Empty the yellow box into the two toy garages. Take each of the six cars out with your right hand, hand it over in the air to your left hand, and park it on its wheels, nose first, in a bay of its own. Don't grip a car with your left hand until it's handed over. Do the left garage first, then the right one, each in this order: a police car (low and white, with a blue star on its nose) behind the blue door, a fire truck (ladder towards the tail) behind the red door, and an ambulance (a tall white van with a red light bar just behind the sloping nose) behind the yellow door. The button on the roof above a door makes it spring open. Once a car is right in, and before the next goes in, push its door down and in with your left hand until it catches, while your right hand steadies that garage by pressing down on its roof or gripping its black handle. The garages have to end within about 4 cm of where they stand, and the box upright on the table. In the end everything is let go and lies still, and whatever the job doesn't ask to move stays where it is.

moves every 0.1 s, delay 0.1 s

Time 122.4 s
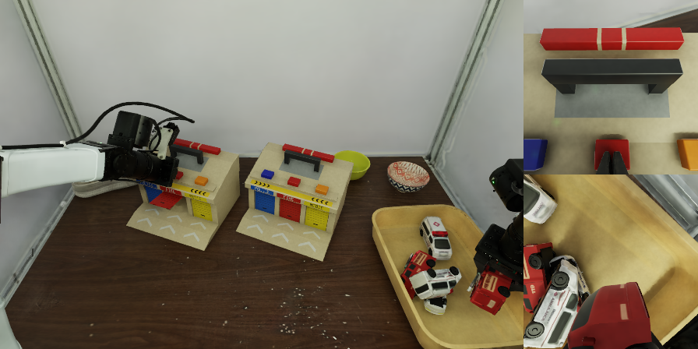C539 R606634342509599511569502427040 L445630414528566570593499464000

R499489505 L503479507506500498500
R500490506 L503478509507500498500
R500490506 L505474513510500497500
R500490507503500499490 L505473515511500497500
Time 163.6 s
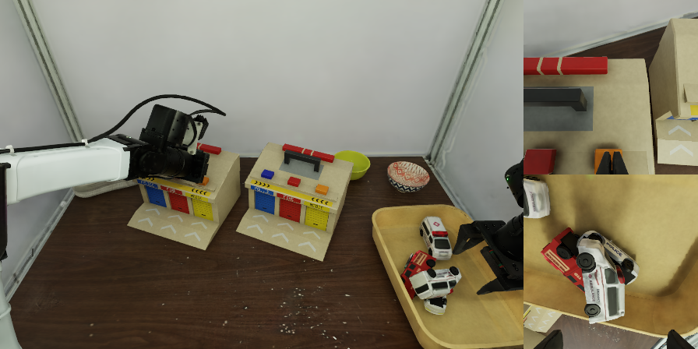C539 R595637346472595510520516403073 L464622411529561574593499464000

R487531519503499501500 L495525496
R489527517506501500500 L495524496
R492519516506502500500 L496521497497499501500
R493516516505502500500 L496523496497499502500
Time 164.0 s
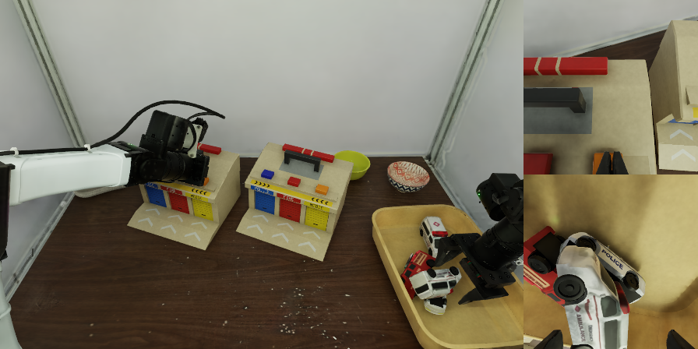C539 R592647347471595507522514404073 L463624411530559575593498464000

R495513516505502500500 L496524496497500502500
R494513513504502500500 L495526496496500502500
R494512511503502500500 L495528495495500503500
R495509510503502500500 L495527495495500503500
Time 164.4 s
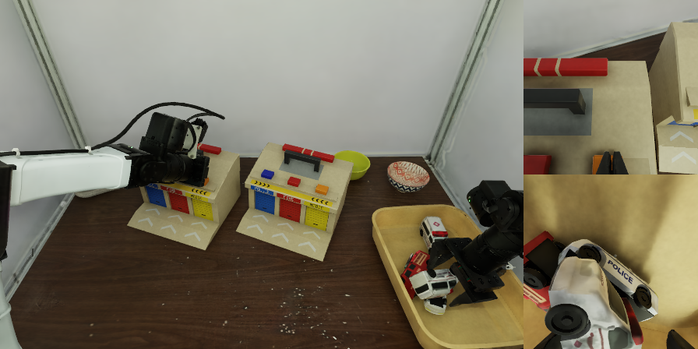C539 R591652349470595509522516404073 L464625411530558575593498464000

R496505510503502500500 L495530494495500503500
R497502508503501500500 L495533493495500503500
R498500507 L495535493495500503500
R498500506 L495533493495500503500
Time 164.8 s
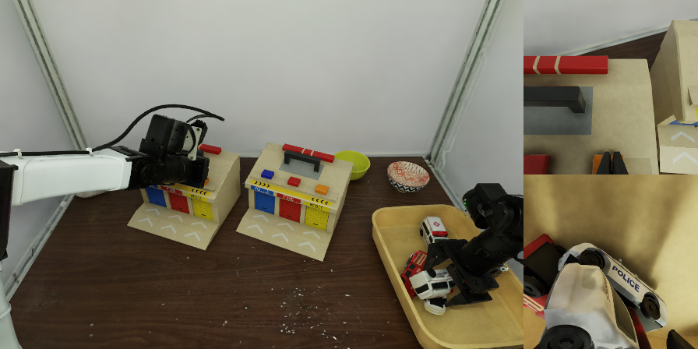C539 R590653350470595510521517404073 L463626411530558575593498464000

R498500505 L495529494495500503500
R498500504 L496526494496500503500
R498500503 L496524494496500503500
R499500502 L495525494495500503500
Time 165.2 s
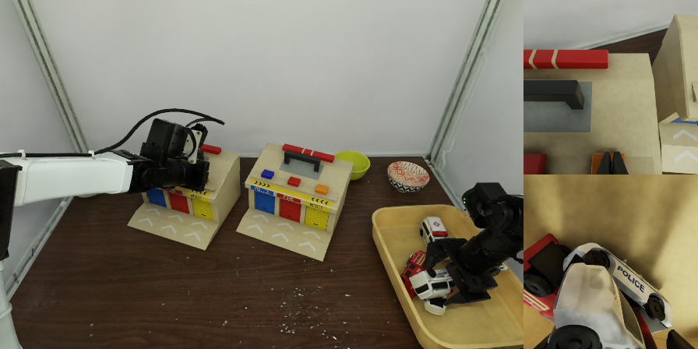C539 R590653351470595511521518404073 L463628411530558576593498464000

L495525494495500503500
L495525494495500503500
L496523494495500503500
L497515496497500502500
